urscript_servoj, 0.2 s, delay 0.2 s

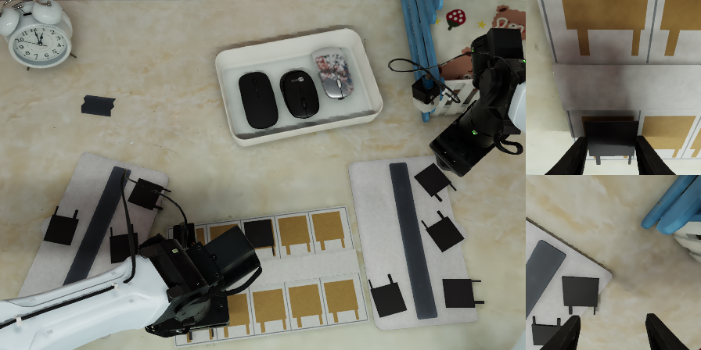R joints 0 113 84 -55 0 -43, 394 -308 62, 10 -1 -99, 66 -74 7, 58. L joints -54 90 46 -45 0 -62, 144 104 23, 0 -1 -100, 13 -99 1, 43. Camera 10 13 868, 39 -1 -92, 0 -100 1
servoj([-0.0050, 1.9670, 1.4626, -0.9610, 0.0024, -0.7564]) # right
rq_move(84) # right
servoj([-0.9383, 1.5725, 0.8106, -0.7929, -0.0012, -1.0741]) # left
rq_move(128) # left

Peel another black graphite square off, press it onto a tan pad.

rq_move(83) # right
servoj([-0.9328, 1.5964, 0.8025, -0.7864, 0.0023, -1.0685]) # left
rq_move(150) # left
